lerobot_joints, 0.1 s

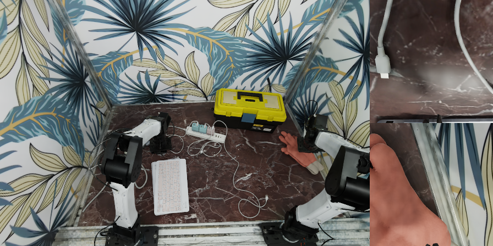R joints -23 95 58 -25 20 -14, 331 -507 83, 27 -49 -83, -30 -86 41, 0. L joints -16 114 82 -57 -1 -23, 355 205 35, 0 2 -100, 11 -99 -2, 8. Camera -91 76 832, 63 1 -78, -2 -100 -3
{"right_j1.pos": -23.1, "right_j2.pos": 94.6, "right_j3.pos": 58.3, "right_j4.pos": -25.2, "right_j5.pos": 19.6, "right_j6.pos": -14.4, "right_grip.pos": 0, "left_j1.pos": -15.9, "left_j2.pos": 114.0, "left_j3.pos": 81.7, "left_j4.pos": -56.5, "left_j5.pos": -0.9, "left_j6.pos": -23.3, "left_grip.pos": 8}

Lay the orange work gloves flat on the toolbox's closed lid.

{"right_j1.pos": -23.1, "right_j2.pos": 94.6, "right_j3.pos": 58.3, "right_j4.pos": -25.2, "right_j5.pos": 19.6, "right_j6.pos": -14.4, "right_grip.pos": 0, "left_j1.pos": -15.8, "left_j2.pos": 111.6, "left_j3.pos": 90.2, "left_j4.pos": -68.1, "left_j5.pos": 0.5, "left_j6.pos": -22.7, "left_grip.pos": 8}
